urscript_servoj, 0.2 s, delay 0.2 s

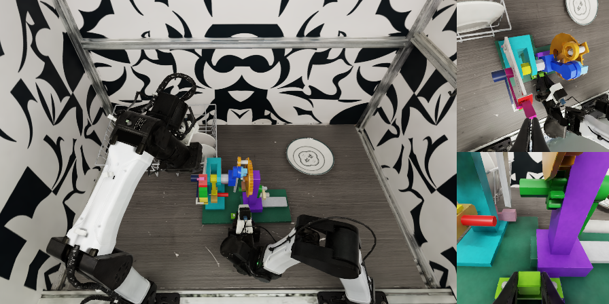R joints 72 119 45 38 66 34, 268 13 51, 97 2 -24, 2 -100 0, 23. L joints -21 90 114 -89 14 -15, 277 147 325, 27 -38 -88, -22 -92 33, 0. Camera -125 73 887, 63 -2 -78, -1 -100 1
servoj([1.2584, 2.0735, 0.7782, 0.6685, 1.1577, 0.5868]) # right
rq_move(190) # right
servoj([-0.3587, 1.5722, 1.9960, -1.5497, 0.2443, -0.2542]) # left
rq_move(255) # left

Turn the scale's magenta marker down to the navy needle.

servoj([1.2657, 2.0721, 0.7761, 0.6570, 1.1654, 0.5990]) # right
rq_move(152) # right
